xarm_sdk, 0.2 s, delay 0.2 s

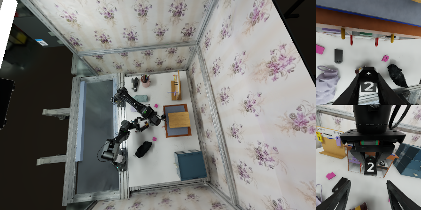R 259 -12 160, 100 6 -5, 7 -98 18, 73. L 337 -11 168, 22 -18 -96, 6 -98 20, 33. Camera 352 -168 1279, 3 27 -96, 99 -11 0
right.set_servo_cartesian([258.7, -12.1, 160.4, 104.9, -79.0, 78.6])
right.set_gripper_position(698)
left.set_servo_cartesian([336.8, -10.8, 168.0, 168.2, -11.9, 6.0])
left.set_gripper_position(317)

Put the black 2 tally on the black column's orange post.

right.set_servo_cartesian([258.4, -12.1, 160.4, 104.9, -79.0, 78.6])
right.set_gripper_position(694)
left.set_servo_cartesian([334.9, -8.8, 167.0, 169.3, -11.8, 5.8])
left.set_gripper_position(207)
